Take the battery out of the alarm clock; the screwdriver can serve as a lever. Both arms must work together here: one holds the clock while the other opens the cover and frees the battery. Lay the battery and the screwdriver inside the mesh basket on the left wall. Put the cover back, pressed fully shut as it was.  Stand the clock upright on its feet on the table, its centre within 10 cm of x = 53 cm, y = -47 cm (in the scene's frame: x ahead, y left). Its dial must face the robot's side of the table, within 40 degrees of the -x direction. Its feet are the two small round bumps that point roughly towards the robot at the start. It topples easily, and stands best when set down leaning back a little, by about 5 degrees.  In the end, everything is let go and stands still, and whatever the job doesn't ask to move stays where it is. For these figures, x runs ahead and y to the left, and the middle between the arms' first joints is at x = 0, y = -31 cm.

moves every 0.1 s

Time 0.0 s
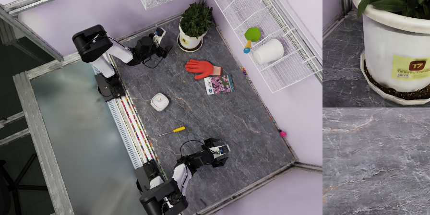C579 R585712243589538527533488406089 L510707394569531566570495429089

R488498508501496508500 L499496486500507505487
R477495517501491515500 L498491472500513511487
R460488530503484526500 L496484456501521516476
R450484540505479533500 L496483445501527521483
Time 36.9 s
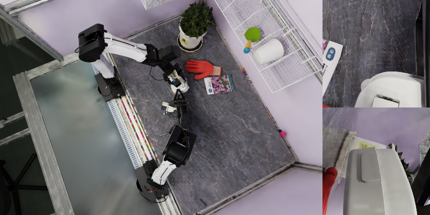C579 R528713321485503599468405498040 L532706330565565461426544450047

R499497501 L500496501501499499512
L498500499
L498501499
L498502499
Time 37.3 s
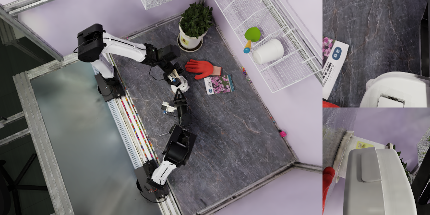C579 R529712321485503599468405498040 L532705330566565462427546449053

L500499500500500501517
L503497501500500501517
L504493501500500501515
L504489503500500501506
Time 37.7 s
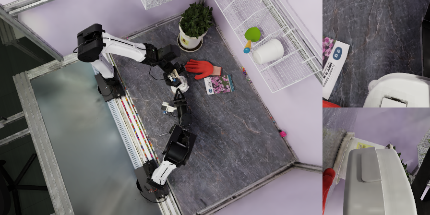C579 R528712321484503599468405497040 L532705330566565463427545449073

L500482503
L495475503
R501502499 L493475503496490506500
R501505499 L493475502493480510500
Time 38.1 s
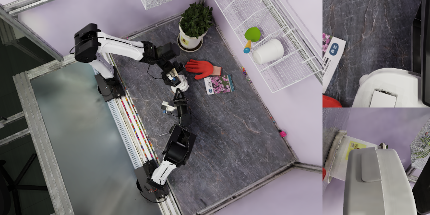C579 R528710322484500599466406494040 L529701330564568464427540445074

R501508499497501502490 L496480504489467517500
R501509499496501502490 L495487504485458523500
R501510499496501502490 L496491507483451527505
R501510499496501502490 L495493510483447529505
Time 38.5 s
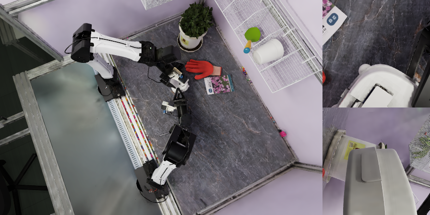C579 R528710322484499599466406494040 L527697329559578477445517418077

R501509499496501502490 L494498510483445531505
R501509499496500502490 L491504510482445533500
R501508499496500502490 L488506509484448532500
R500506498 L487505508485452530500
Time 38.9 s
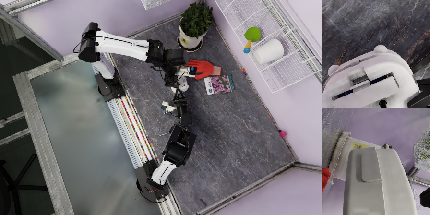C579 R528711322484502599467406496040 L525697329542590489490492401080

R501503499 L488503506488461524500
R501501499 L490502505491469519500
L492502504495480513500
R501498499 L496500503497488508500
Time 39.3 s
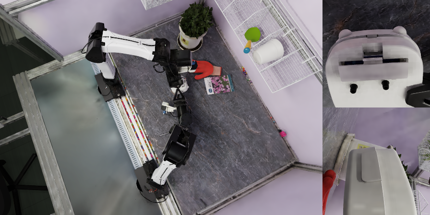C579 R528712321484503599468405498040 L522697329529595490521484404080

R501498499 L499499503499494504500
R501498499 L503498503500497502500
R501498500 L505497503
R500497500 L506497502
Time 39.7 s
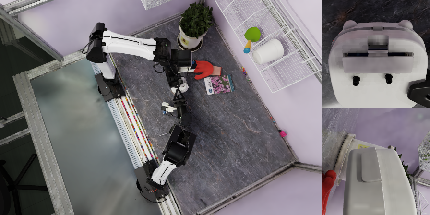C579 R528713321484504599468405498040 L521697329526596490525483404080

R500497500 L505498502
R500497500 L502500502
R500497500
R500497500
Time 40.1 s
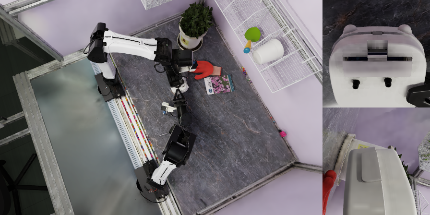C579 R528713321484504599468405498040 L522697330526596490525484405080

R500497500
R500498500
hold
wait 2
L511505502501499495500
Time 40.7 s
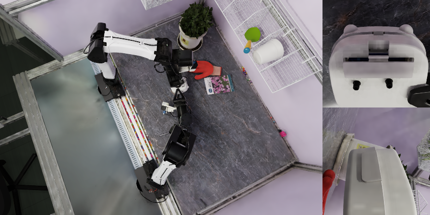C579 R528712321484503599468405498040 L522697330526596491525484404080

L521512505502498490500
L524517505502498490500
L520521504502498492500
L515516503501499494500
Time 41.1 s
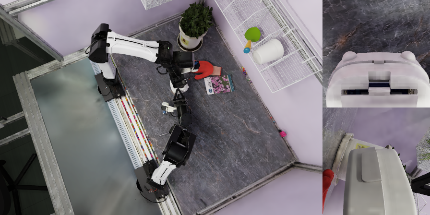C579 R528712321484503599468405497040 L528701330533594493524484404080

L510512502500499496500
L506508501
L503507502
L502510502
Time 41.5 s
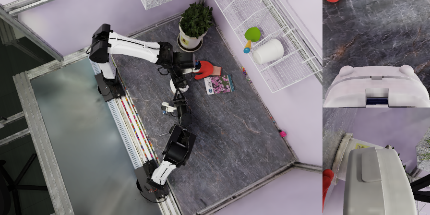C579 R528712321484503599468405497040 L530702330536593493524483404080

L501512501
L502516501
L502518501
L502515501
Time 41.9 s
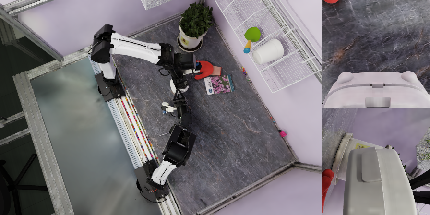C579 R528712321484503599468405497040 L531704330536593493524483404080

L501511501
L500507501
L499506501
L498507501500499500495
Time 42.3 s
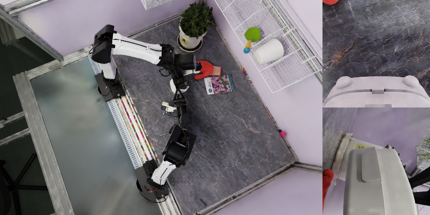C579 R528712321484503599468405497040 L531706330536593493524483404080

L498506501500499500495
L499502501500499500494
L501499501500499499494
L501499501500500499494
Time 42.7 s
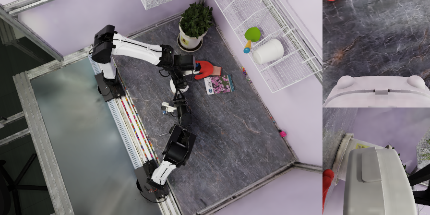C579 R528712321484503599468405497040 L531707331536593493525483405072

L500499500500500500494
L499499500500500500494
L499499499500500500494
L499499499500500500494
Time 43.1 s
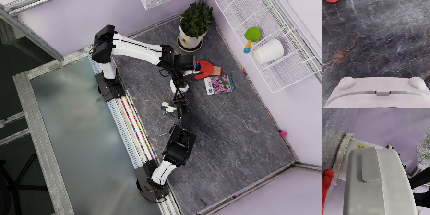C579 R528712321484503599468405497040 L531707331536593493525483405063

L499499499500500500494
L499499500500500500494
L499499500500500500494
L499499500500500500494
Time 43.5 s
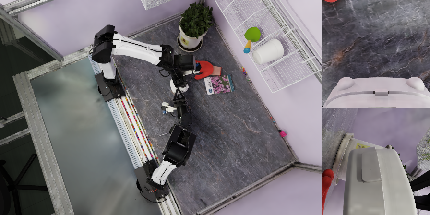C579 R528712321484503599468405497040 L531707331536593493525483405056

L499500500501500500494
L499500500501500500495
L499500500501500500495
L499500501501500500507
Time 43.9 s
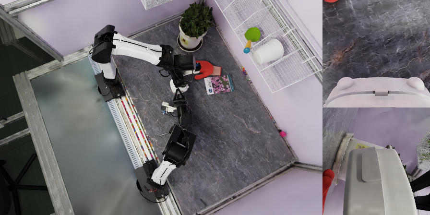C579 R528712321484503599468405498040 L531707331536593493525483405056

hold
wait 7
L496492501
L494486501
L490481503
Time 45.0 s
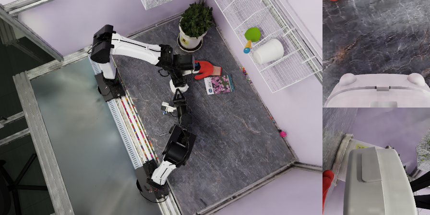C579 R528712321483503599468405497040 L530706331536593494525485405056

L489478503
L479482510500501501500
L469486518500502503500
L450494530502503505500
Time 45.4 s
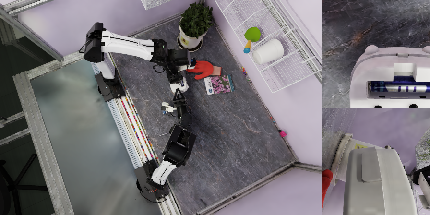C579 R528712321483503599468405497040 L524701334535593496526486405056

L435502536503505508500
L431515535503506510500
L436523531503508510500
L453540521503509510500
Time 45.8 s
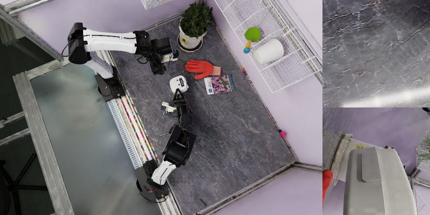C579 R528712321483503599468405497040 L499705349525597502528494404056

L467552514503509509500
L483554508503508506500
L495550508503507502500
L506540506502505499500
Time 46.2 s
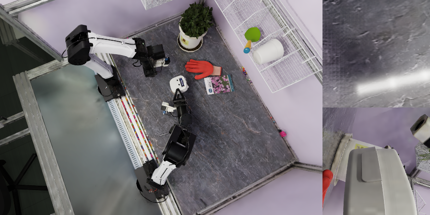C579 R528712321483503599468405497040 L488722351514599503522500403056

L511534505501503497500
L513526503500502496500
L513522502499502496500
L512518501499502496500
